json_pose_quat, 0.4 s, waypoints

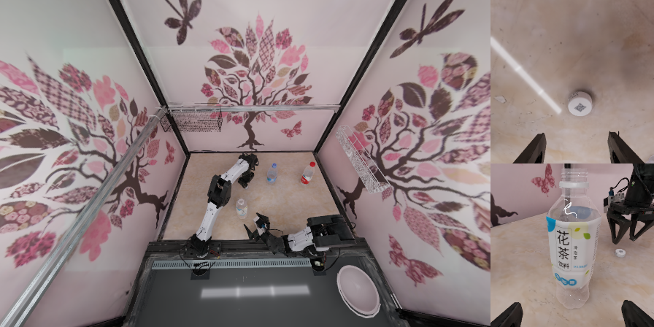R 117 30 112, 77 62 -15, 63 -78 2, 91. L 384 57 63, -2 1 -100, 84 -54 -3, 55. Camera -126 63 894, 64 0 -77, -1 -100 -1
{"right": {"position": [0.117, 0.030, 0.112], "rotation": [0.212, -0.713, -0.260, -0.616], "gripper": 0.091}, "left": {"position": [0.384, 0.057, 0.063], "rotation": [0.010, -0.878, -0.479, 0.009], "gripper": 0.055}}

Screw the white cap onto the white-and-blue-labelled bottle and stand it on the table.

{"right": {"position": [0.162, 0.061, 0.090], "rotation": [0.218, -0.697, -0.250, -0.636], "gripper": 0.092}, "left": {"position": [0.387, 0.055, 0.023], "rotation": [0.003, -0.878, -0.478, 0.001], "gripper": 0.054}}
